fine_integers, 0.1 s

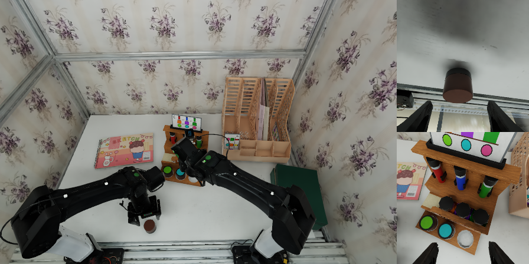R 318 -54 198, 69 12 -71, 18 -98 1, 58. L 122 115 63, -24 -8 -97, 26 -97 1, 68. Camera -127 -76 873, 65 -1 -76, -2 -100 0
31787,-5440,19803,-28381,-2590,-11711,5756,12228,11498,6344,30436,3974,-3887,6770

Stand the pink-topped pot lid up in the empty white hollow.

31787,-5440,19803,-28379,-2572,-11695,5844,11416,11004,3062,30338,4090,-3872,6798
